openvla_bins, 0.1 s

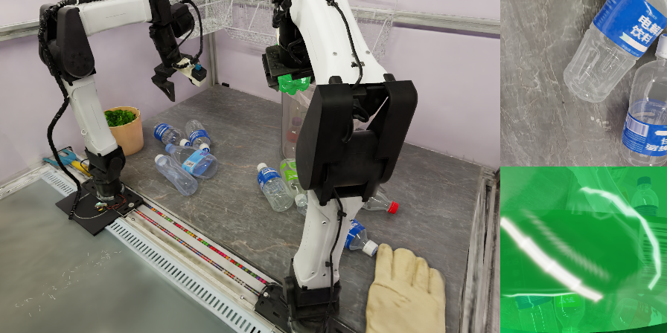R 93 -181 622, 12 28 95, 98 -20 -6, 71. L -209 -242 898, 14 66 74, -56 67 -48, 91. Camera 577, 0 -78 -63

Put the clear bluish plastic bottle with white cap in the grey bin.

129 124 129 131 129 128 82 120 133 132 126 124 136 255
